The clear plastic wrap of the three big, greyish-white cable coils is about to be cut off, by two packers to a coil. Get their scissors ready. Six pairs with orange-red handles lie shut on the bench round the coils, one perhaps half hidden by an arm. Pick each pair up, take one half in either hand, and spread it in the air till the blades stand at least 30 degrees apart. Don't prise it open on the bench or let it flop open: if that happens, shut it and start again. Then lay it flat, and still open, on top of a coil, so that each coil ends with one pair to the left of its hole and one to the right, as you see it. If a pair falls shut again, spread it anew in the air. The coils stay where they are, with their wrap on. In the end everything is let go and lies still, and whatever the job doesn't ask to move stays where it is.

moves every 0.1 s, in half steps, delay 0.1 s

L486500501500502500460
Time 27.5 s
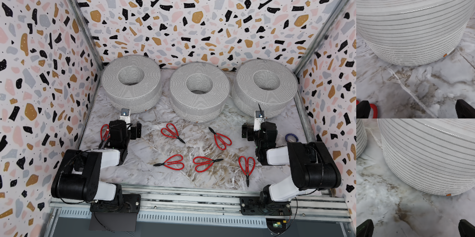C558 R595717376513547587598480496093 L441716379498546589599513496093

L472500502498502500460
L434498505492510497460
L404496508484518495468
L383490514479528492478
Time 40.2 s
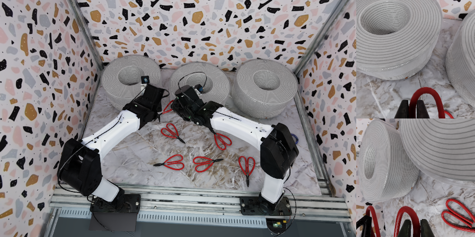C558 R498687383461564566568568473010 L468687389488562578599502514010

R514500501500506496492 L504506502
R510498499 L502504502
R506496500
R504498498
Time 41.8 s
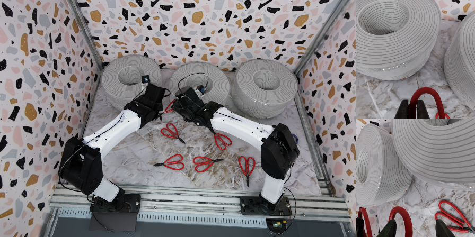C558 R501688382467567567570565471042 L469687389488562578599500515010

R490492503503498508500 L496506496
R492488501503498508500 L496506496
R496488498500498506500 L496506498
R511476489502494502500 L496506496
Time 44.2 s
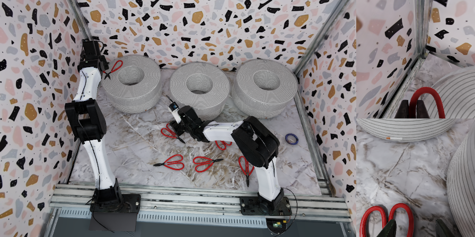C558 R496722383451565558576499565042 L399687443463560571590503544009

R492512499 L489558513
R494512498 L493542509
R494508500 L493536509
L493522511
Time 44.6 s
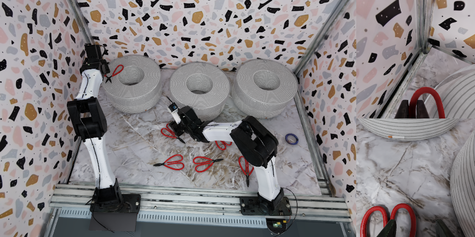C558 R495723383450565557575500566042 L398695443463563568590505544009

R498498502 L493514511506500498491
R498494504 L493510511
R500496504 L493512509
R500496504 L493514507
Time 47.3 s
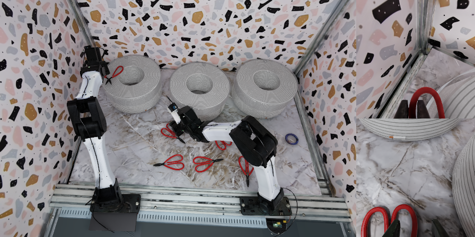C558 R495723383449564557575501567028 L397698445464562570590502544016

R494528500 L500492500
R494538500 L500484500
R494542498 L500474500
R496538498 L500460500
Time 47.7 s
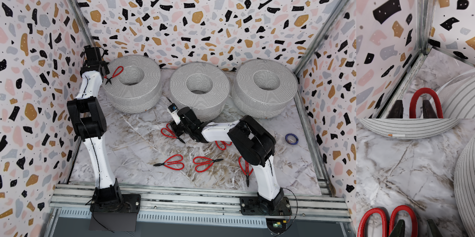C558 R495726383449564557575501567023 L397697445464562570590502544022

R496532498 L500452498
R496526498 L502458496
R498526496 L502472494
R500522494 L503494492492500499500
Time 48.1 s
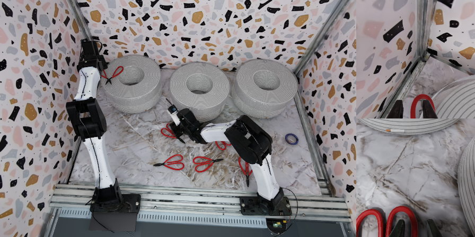C558 R494728384448564557575501567023 L396687446463559572590501544022

R500520494 L501508492492500499500
R499520492 L502518494492500499500
R501520492 L500520496492500499500
R501522492 L502518498494500498500
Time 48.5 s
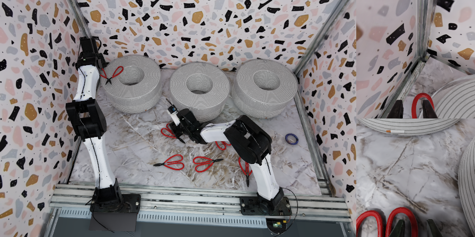C558 R494729384448563557575501567023 L396685445464560571590502544022

R504520494 L500516500
R504518494 L500516500
R504512496 L500516500
R502504498 L500510500
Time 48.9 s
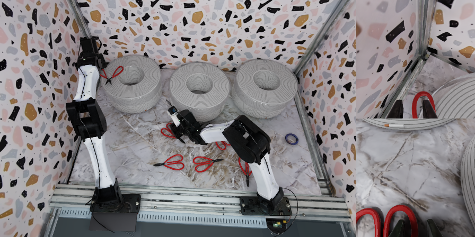C558 R494731384449564557575501566023 L396687445464561570590502545022

hold
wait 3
R502504496
R502506496
R502506494
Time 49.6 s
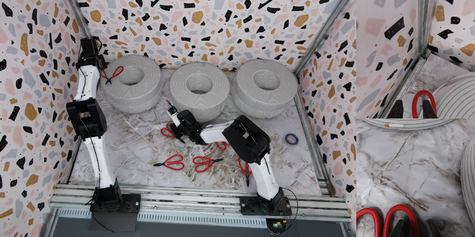C558 R494731384448564557575501566023 L396688445464562569590502545022

R502508496
R502508496
R502508496
R504508496
R502508496
R502508496
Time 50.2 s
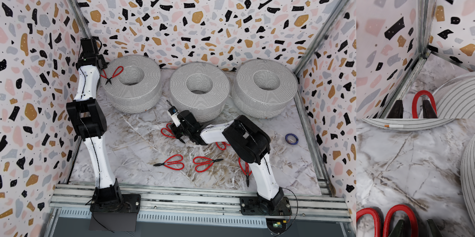C558 R494731384448563557575501566023 L396688445464562569590502545022

R502506496
R502506496
R502506496
R502506496
R502506496
R502506498
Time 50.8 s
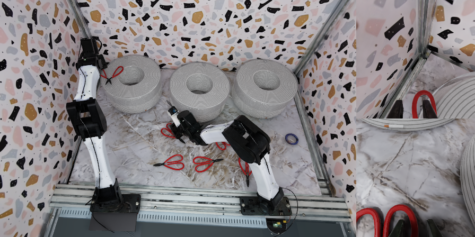C558 R494731384448563558575501566023 L396688445464562569590502544022

R502506498
R502506498
R502506498
R502506498
R502506496498502498478 L515496489500502500520
R500506494498502498478 L528494478500502500520
R504506498500502498492 L564486447495508490511
R504506500500502498492 L598458420495514482500
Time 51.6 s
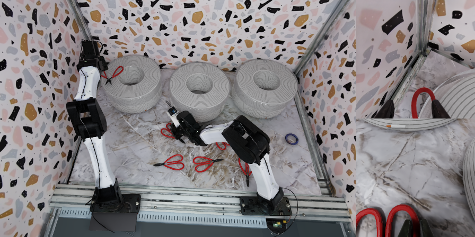C558 R494731383448563558575501566009 L398692443465565568590503544041

R504498500500502498492 L626422401496522472500
R504490500 L639408388495526466500
R504458500498504498492 L641424380491528463500
R504426500498506500492 L642454372483530459500
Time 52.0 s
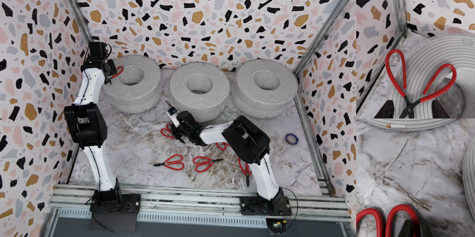C558 R494731383448563558575501566009 L417683430481570569594493533042

R503378508493524509492 L646476368475530458500
R497332518493542519492 L648482366472532456500
R485288543497562532492 L649480363472532456500
R483264560499576540492 L647476362472532456500
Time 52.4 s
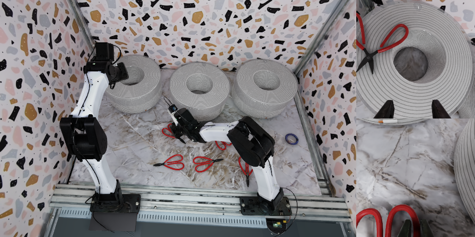C558 R495724381457571556582504557009 L440677414506576564595476519042

R491284559499576540492 L640480366475528460500
R506318550497572536492 L632486373475526462500
R517368531496554526492 L606508395478518472500
R518402523499538518492 L582520419482512481500
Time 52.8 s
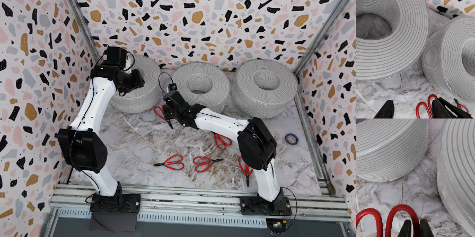C558 R491698389468566567594518527009 L462673397530578554591460507042

R513436515501524512492 L550532448489504489500
R507454511505514510492 L529532468494500495500
R501456514509510509492 L513512483
R495452516511506511492 L503496488
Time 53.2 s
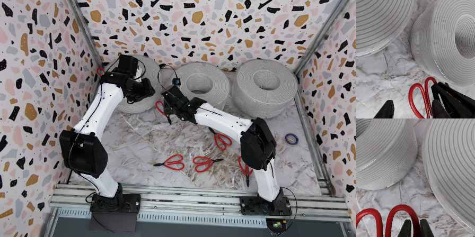C558 R493694389475569567597520516009 L472679390536581547589456507042

R491446519513506513492 L499488490
R489444519513504513492 L499490486
R489446519513504513492 L497492484
R491456515511502511492 L497492484
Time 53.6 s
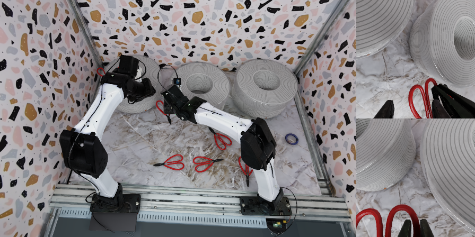C558 R493692390475569568597521514009 L472679391537580548589455508042

R495470508509502507492 L497494486
R496478504506500505492 L499496490
R498480502504500504492 L500502494
R500484500 L500504496
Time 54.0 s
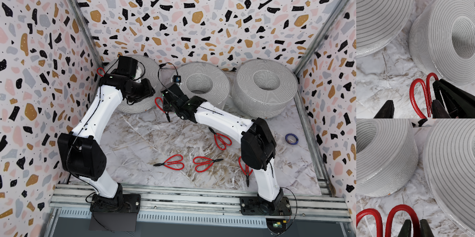C558 R492690392474566571596523514009 L472678389537579549589454507042

R500486500 L498504498
R500486500
R500488500
R502488498
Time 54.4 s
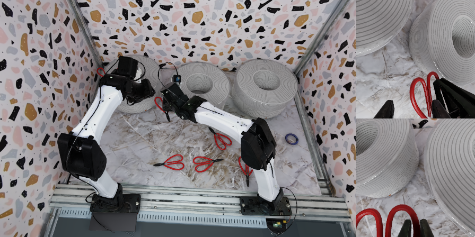C558 R492689392474565571596523514009 L472678389537579548589454507042

R502492498
R502492498
hold
hold
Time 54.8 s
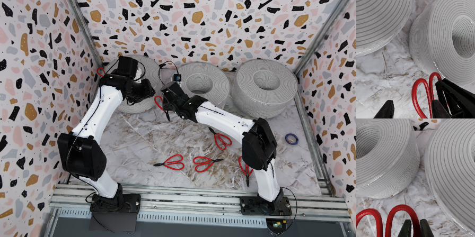C558 R492688392473564572596524514009 L472678389537579548589454507042

R500506500
R500506500
R500504500
R500504500
R500504500
R500504500
R500504500
R500504500 L508514503500500498500
R502506498 L516526505
R502506498 L523538506500498496500
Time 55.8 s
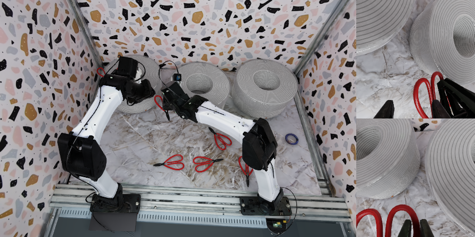C558 R492687392473564572596525514009 L472679388537580547589455508042

R502506498 L529538512
R502508498 L523528516504496496500
R502506498 L520520518504496496500
R500506500 L512510519506496498500
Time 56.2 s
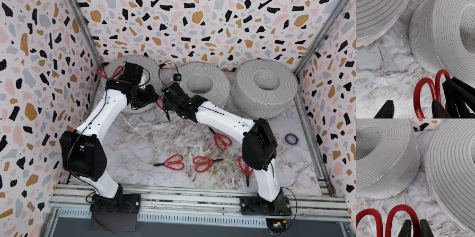C558 R492687392473564572596524514009 L475685387538581546588454508042

R500506500 L507508517
R500506498 L505508514
R500506500 L503506512
R500506500 L503506510
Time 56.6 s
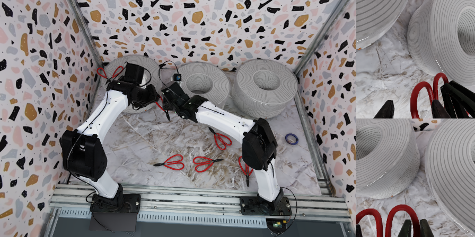C558 R492687392473564572596524514009 L476686388538580547588453508042

R500506500 L503508510
R500506500 L503506508
R500506500 L502508506
R500504500 L502510504
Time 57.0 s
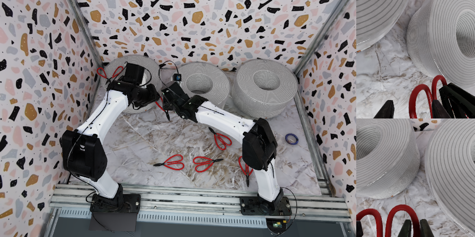C558 R492687392473564572596524514009 L476685389538579549588453508042

R500506500 L500508502
R500504500 L500506500
R500504500
R500504500
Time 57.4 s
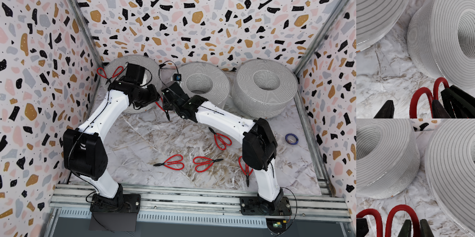C558 R492687392473564572596524514009 L477686389538579548588453508042

R500504500
R500504500
R500504500
R500504500
R500504500
R500504498
R500504498
R500504500
R500504500
R500504500
R500504498
R500504500
L500498500500500500460
L500498500498500500460
L500498500500500500481
L500498500498500498492
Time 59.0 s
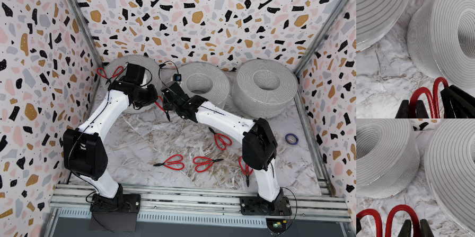C558 R492687392473564572596524514009 L477686389538579548588453508009

L500498500500500498492
L502498500500500500492
R506500500500506496492 L498498496502494496492
R510500499501512492492 L491498493505488494492
R522496496503528484492 L481498486511474485492
R532486495506542475492 L474490480518462478492
R538470495512552471492 L470482476524452474492
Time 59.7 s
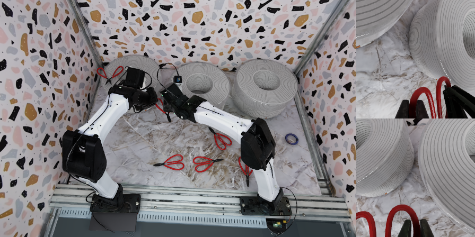C558 R494690391481568571598519508009 L476689387537578551585450514009

R544462494516556469492 L472480476526450470492
R546464494516550475492 L481482486522458474492
R542468495514542481492 L491484491516468477492
R534472495513530487492 L502482500513482485492
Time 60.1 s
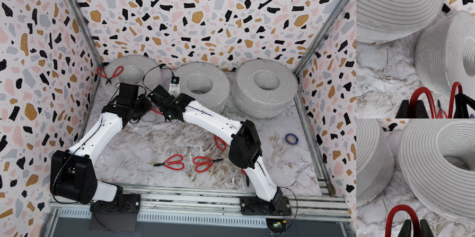C558 R497688389506567574599504488009 L470690383530569566574440530009

R526474498511522493492 L504482504509490489492
R516478499510514497492 L504482504507496493492
R508480499510510497492 L502482502507496493492
R506480500510508497492 L500482502507496493492
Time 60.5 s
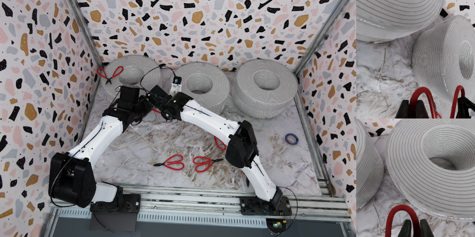C558 R500687389514565574598501480009 L471690383530567568571437531009

R504480500508506497492 L498484502507496493492
R502484500508504499492 L498486502506496496492
R500490500506504500492 L500488502
R500496500 L502494502
